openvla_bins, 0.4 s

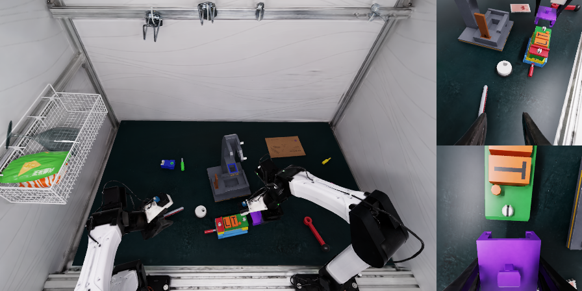R 155 251 844, -26 67 70, -26 -75 61, 60. L -175 243 776, 66 13 74, 49 68 -55, 46. Camera 877, 1 -64 -77

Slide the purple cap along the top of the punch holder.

120 129 131 129 122 120 126 128 128 128 128 128 128 126
